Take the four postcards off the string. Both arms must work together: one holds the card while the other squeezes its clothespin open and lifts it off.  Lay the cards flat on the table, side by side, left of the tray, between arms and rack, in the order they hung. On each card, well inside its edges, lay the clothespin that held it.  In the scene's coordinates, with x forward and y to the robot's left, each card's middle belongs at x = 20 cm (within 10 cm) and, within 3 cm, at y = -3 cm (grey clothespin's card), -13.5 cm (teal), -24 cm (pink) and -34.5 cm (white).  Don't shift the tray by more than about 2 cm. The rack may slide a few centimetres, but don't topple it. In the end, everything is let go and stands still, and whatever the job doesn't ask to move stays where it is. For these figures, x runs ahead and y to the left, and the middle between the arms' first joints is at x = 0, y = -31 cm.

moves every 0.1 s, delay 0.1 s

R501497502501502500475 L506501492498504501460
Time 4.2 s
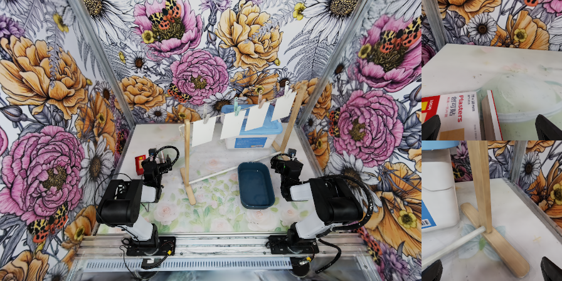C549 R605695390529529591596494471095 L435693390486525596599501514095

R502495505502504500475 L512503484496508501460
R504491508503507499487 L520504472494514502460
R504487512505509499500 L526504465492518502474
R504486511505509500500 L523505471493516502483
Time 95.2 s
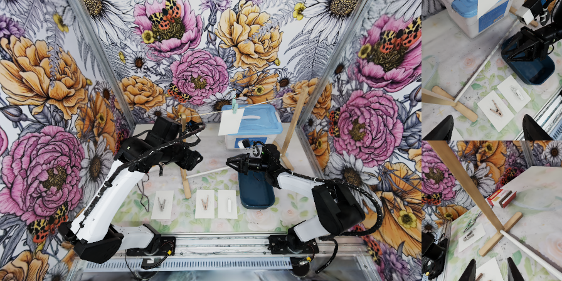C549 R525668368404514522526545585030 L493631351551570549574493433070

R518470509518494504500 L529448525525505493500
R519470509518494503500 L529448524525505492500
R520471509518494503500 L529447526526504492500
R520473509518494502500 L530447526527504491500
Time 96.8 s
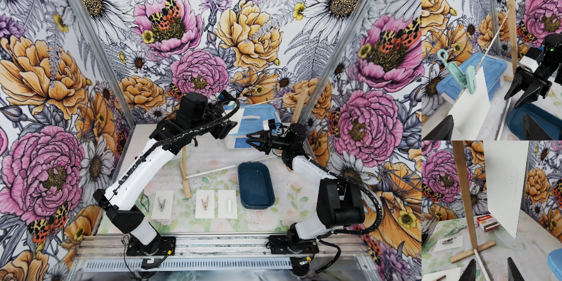C549 R543643380402500518518503598030 L523608374571534562560516422070

R497497506 L497470513512499495500
R497499505 L496471510511499495500
R497501504497499500500 L494471508510499495500
R497502504497499500500 L494472507510499495500
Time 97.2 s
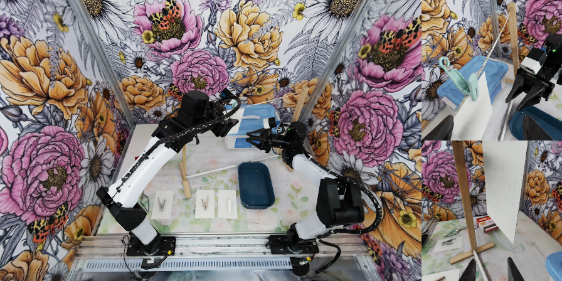C549 R543642380402500518518503598030 L524608376572532562560517422070

R497502504497499500500 L494472506510498495500
R498502504497499500500 L494474506510498496500
R498503504497499500500 L493474506510498496500
R498502503 L493477505508498496500
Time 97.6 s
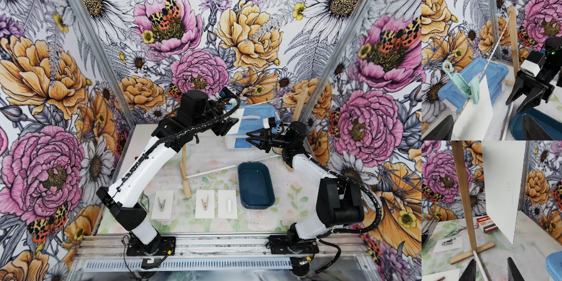C549 R543642381402500518517503598030 L523605376572529563560519422070

R498502501 L495483503506498497500
L497490501504499499500
L498495499
L498497498
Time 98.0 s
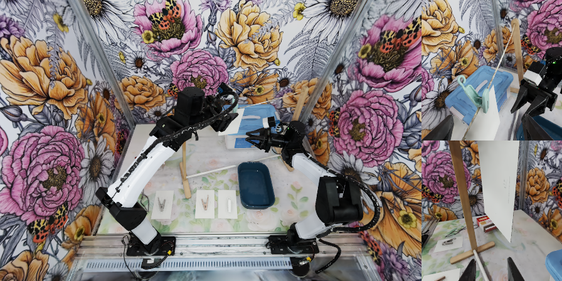C549 R543642382402500517517505598030 L523601378572524565561522424070

L498499498
L498499498
L499499498
L499499498
L499499498
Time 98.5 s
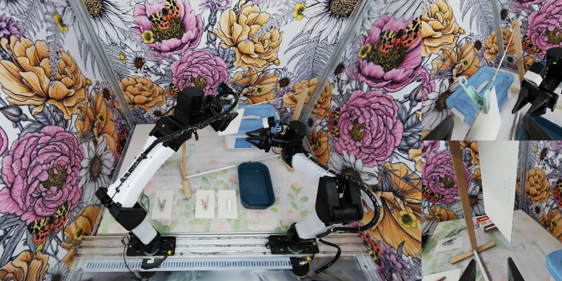C549 R543642382402500517517505598030 L522601378572524565561522424070

L499500498
L499500498
L499500498
hold
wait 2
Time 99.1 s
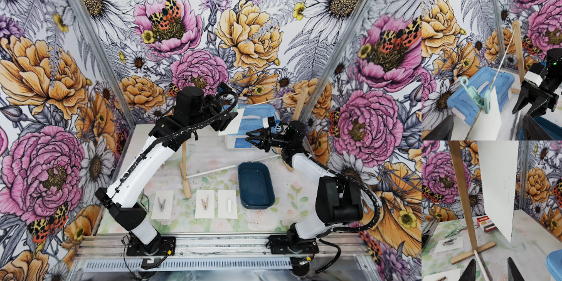C549 R543642382402500517517505598030 L522600377572523565562522424070

hold
hold
hold
hold
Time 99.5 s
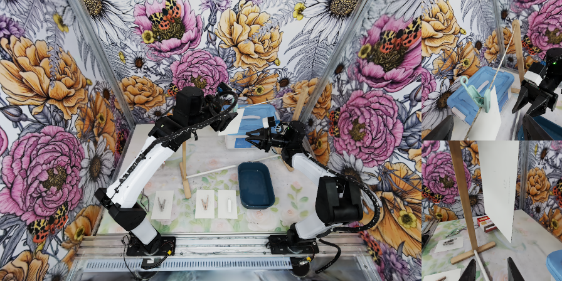C549 R543642381401500517517505598030 L522600377572524565561522424070

hold
R495499507501495500500 L507503514499502500500
R489499514500491500500 L512506527499505500500
R490499514500492500500 L513508529499505500500
R489499512500491500500 L522521529498506502500
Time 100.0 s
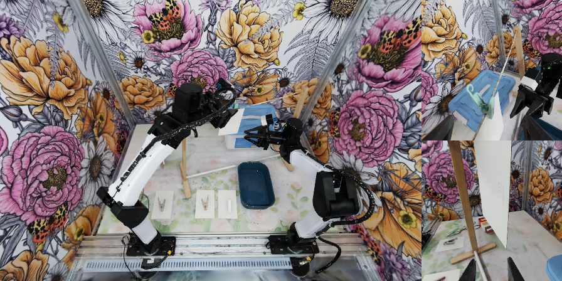C549 R540643386401500511511506599030 L522597382573521565562522424070

R490497509501490500500 L529524522497508502500
R489496511501490500500 L529516518499508501500
R487499505500493500500 L522509512500506500500
R487500499500496500500 L514507507500505500500
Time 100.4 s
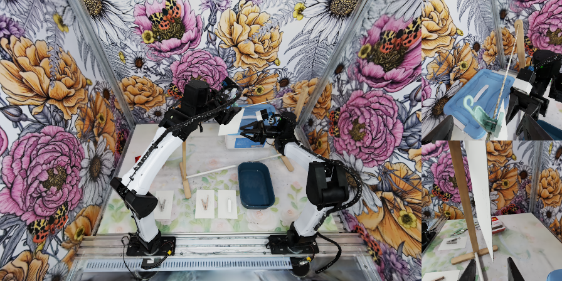C549 R537642390400500502502505600030 L528603387575524562558521421070

R487499497 L510505504500504500500
R488498498 L509505504501503500500
R491499501 L509507504
R492500502 L509509505
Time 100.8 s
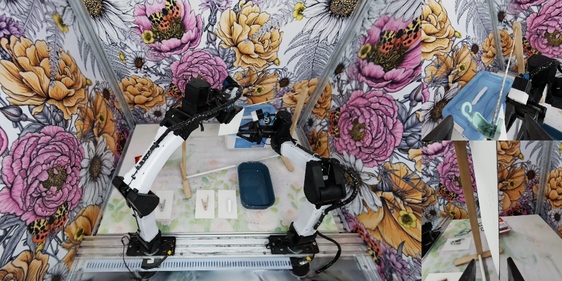C549 R532642387400500498498505600030 L528601387576523561557522421070

R492500503 L508510506
R491500504 L506510506
R494501505499503500500 L504508504
R497501505499503499500 L502505501
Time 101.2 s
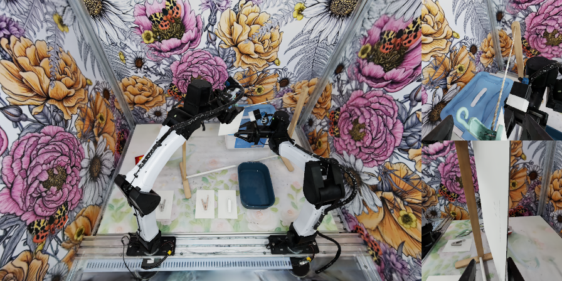C549 R529641387400500498498504600030 L530603388577524560556522420070

R500502506499503499500
R500502505
R501502504 L498498500
R501502504 L498498499
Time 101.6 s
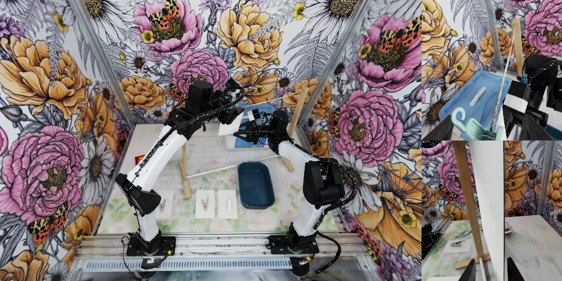C549 R529641387400500499499506600030 L530604389577524559555522420070

R501501503 L499498499
R501501502 L499498499
L499498499
L499498499
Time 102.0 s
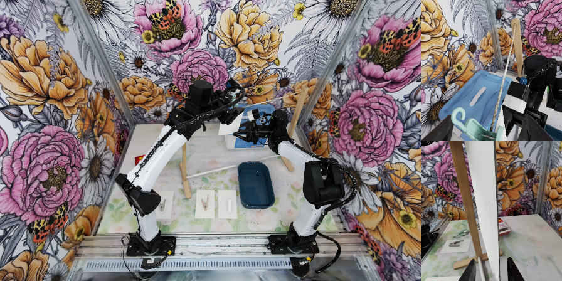C549 R529642388400501500500505600030 L530604389577524559555522420070

L499498499
L499498499
L499498499
L499498499
R500499500500500500470 L499498499
R500499500500500500470 L499498499
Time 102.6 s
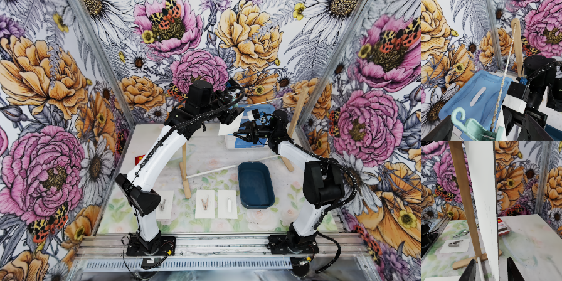C549 R529642388400501500500505600011 L530604389577524559555522420070

R500499500500500500489 L499498499
R500500500 L499498499
L499498499
L499498499
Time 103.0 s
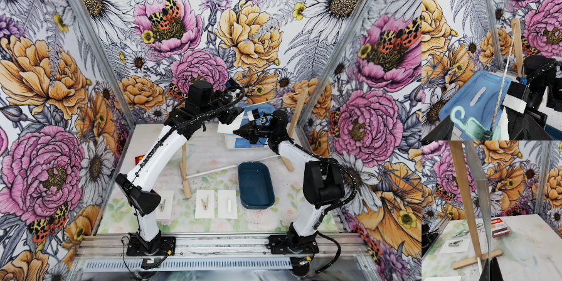C549 R529642388400501500500505600002 L530604389577524559555522420070

L499498499
L499498499
hold
L499498499
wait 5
L499500500500500500460
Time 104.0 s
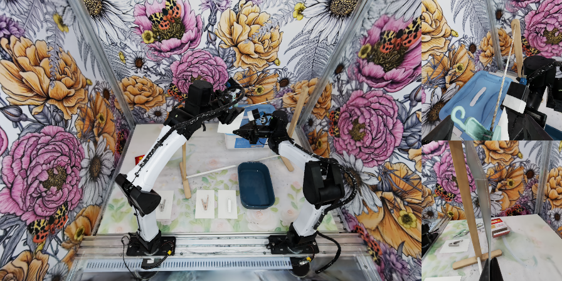C549 R529642388400501500500505600002 L530604388577524559555522420070

L499500500500500500460
L499500500500500500461
L501501499499501500480
L500501500499500500487
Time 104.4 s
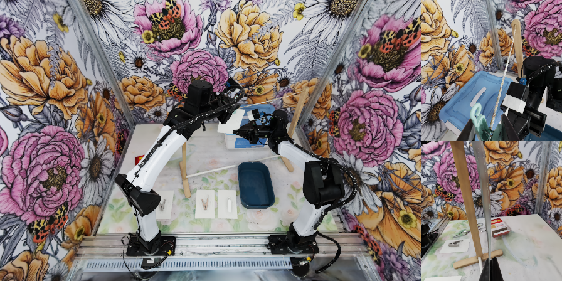C549 R529642388400501500500505600001 L530604388577524559555522419021

L500501501499500500492
L500501501500500500492
L501501501500500500492
L501502501
hold
R500503500 L501501501
R500506500
R500512500 L500501503501493499490
R500518500 L498501506502486497490
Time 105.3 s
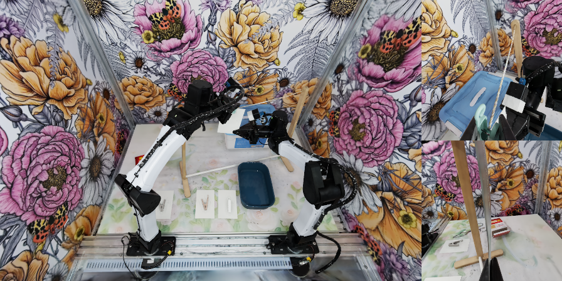C549 R529642388400501500500505600002 L530604388577524560556522420021

R500524500 L498493505502481496490
R500527500 L497486505502479496490
R500522500 L497481503502482496490
R500515499 L496478501501487497490
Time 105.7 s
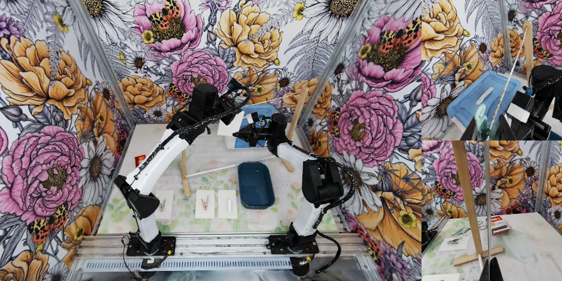C549 R529647388400501500500505600002 L530600387567519572568523430021

R500510499 L498487503499490498490
R500508499 L500500505497492500490
R500509499 L504510505496494502490
R500510499 L506512505495496503490
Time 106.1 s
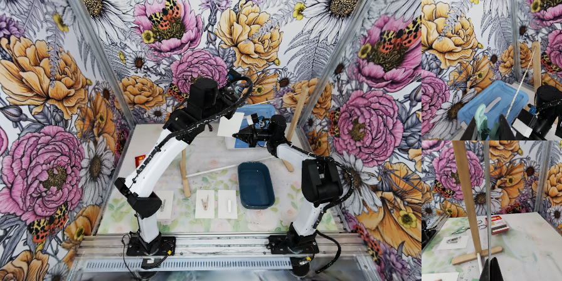C549 R529647388400500500500504600002 L529592386562514577574522436021

R500511499 L506507504496496502490
R500509500 L505504503497496501490
R500506500 L504507502497497502490
R500502500 L505510503497498502490
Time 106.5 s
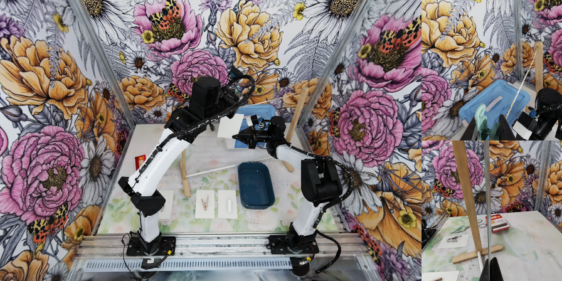C549 R529650388400501500500505600002 L529590385561515578575522438021

L505512505497498502490
R500502500 L506513506497498502490
R500502500 L507513506497499502490
L507512505497499501490
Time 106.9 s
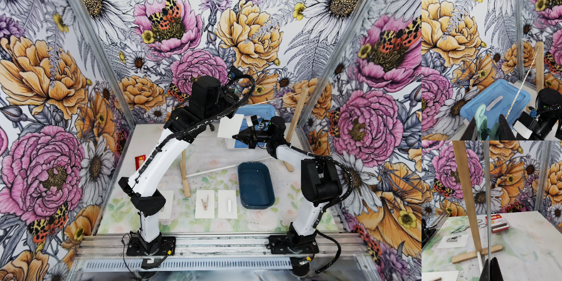C549 R529650388400501500500504600002 L529590386560515579576522438021

L506511505497499501490
L503506502
L501502501
L499498500
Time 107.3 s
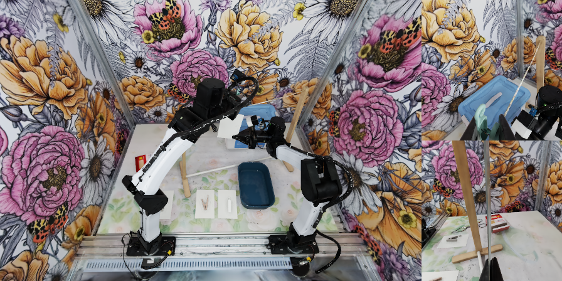C549 R529650388400501500500505600002 L530594387559519579576522438021

L499496499
L499497499
hold
hold
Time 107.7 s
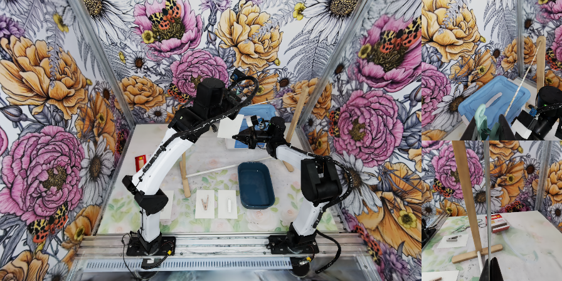C549 R529650388400501500500505600002 L530593387559518579576521439021

R498504488498500500499 L504498487
R495508476496500500499 L508498473
R490511467492501499499 L504508464496499501490
R484502463492501499499 L493513460492497501490
R483495465493502499499 L481512464491494500490
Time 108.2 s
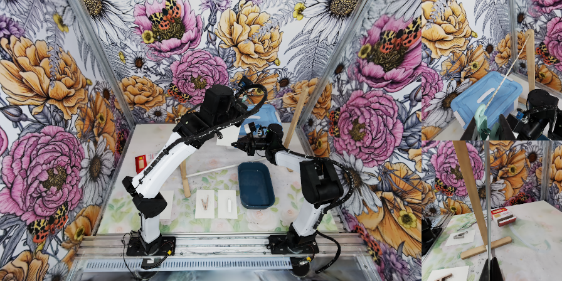C549 R527658380400503501501517599002 L536599378560524577574521436021

R483498469490503498499 L472517472489492500490
R484504472487504497499 L468526478486491502490
R485507476486504497499 L469532484485491503490
R486508476486504496499 L469536485484492504490
